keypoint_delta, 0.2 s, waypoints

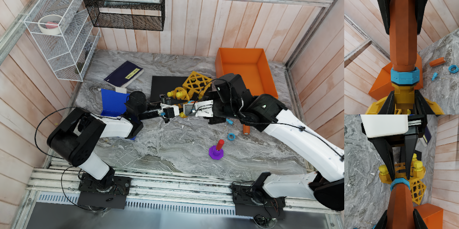R 110 618 413, -48 70 53, -6 -63 78, 28. L 57 677 455, 98 -2 20, 16 67 -73, 22. Camera 894, 1 85 52, 100 -1 0

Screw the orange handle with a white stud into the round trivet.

R487506511526501518485506479 L500500499496488514503517482
